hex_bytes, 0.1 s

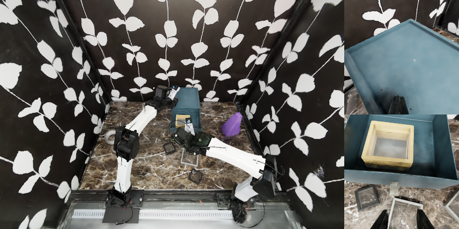R 98 683 389, 5 71 70, 100 -8 2, 36. L 35 671 664, 60 47 65, 74 -1 -67, 0. Camera 907, 1 78 62, 100 -1 0

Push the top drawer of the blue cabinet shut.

7CB7F687C7FB86A7F7A04800800800800800800FFF
